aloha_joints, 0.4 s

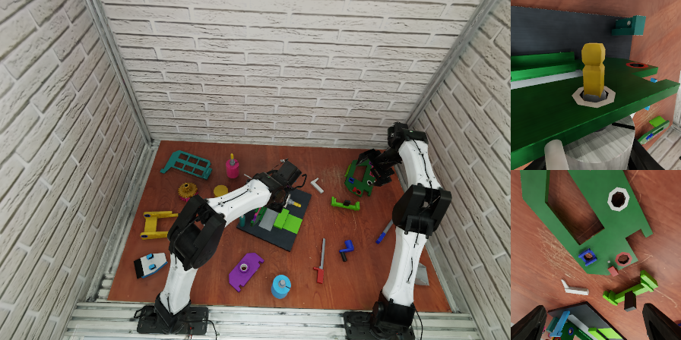R joints -11 138 137 -81 -16 51, 497 -350 122, 17 25 -95, -85 -46 -27, 91. L joints -42 116 91 -37 -9 -106, 384 -12 112, 45 -20 -87, 80 -35 49, 53. Camera -111 93 905, 61 -2 -79, 2 -100 4
[-0.741, 2.016, 1.593, -0.648, -0.162, -1.858, 0.57, -0.187, 2.405, 2.383, -1.406, -0.286, 0.886, 0.98]

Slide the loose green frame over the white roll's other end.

[-0.741, 2.016, 1.593, -0.648, -0.162, -1.858, 0.44, -0.196, 2.378, 2.377, -1.489, -0.351, 1.242, 0.98]
